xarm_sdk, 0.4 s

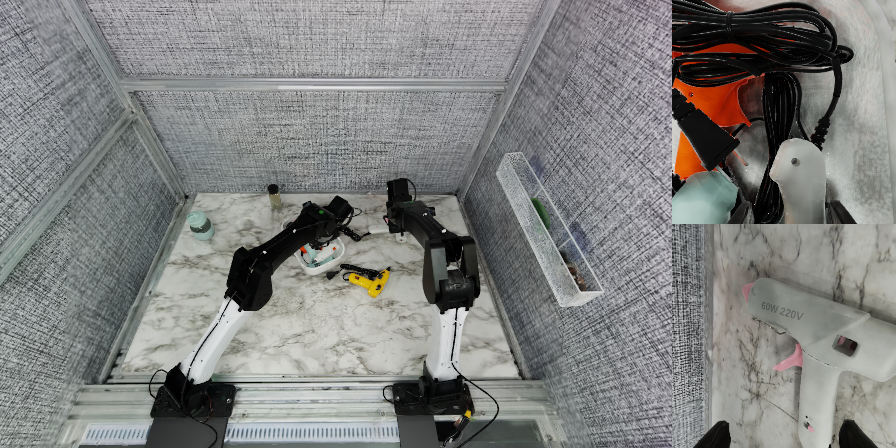R 534 -273 112, 61 -15 -78, -80 -11 -59, 54. L 484 -5 68, 48 14 -86, 45 -89 11, 40. Camera -126 -52 881, 63 -1 -77, -1 -100 0
right.set_servo_cartesian([533.8, -272.7, 112.4, -142.8, -10.6, -89.9])
right.set_gripper_position(520)
left.set_servo_cartesian([483.9, -5.0, 67.5, 173.0, -29.4, 30.4])
left.set_gripper_position(380)

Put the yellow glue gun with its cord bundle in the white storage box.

right.set_servo_cartesian([533.8, -272.6, 112.5, -142.8, -10.7, -89.9])
right.set_gripper_position(525)
left.set_servo_cartesian([452.3, 2.6, 181.8, 169.7, -31.0, 26.3])
left.set_gripper_position(386)
